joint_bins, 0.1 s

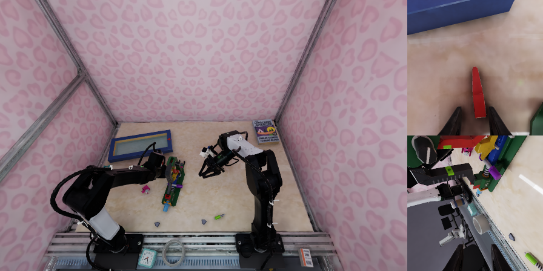R joints 19 114 86 -82 -59 -14, 257 -65 153, -44 76 -47, 10 -49 -87, 32. L joints -25 99 44 -3 -13 -19, 357 180 14, 54 -1 -84, -3 -100 -1, 33. Camera -114 -80 884, 64 1 -77, 0 -100 -2

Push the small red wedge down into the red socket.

128 128 128 128 128 128 89 128 128 128 127 128 128 87
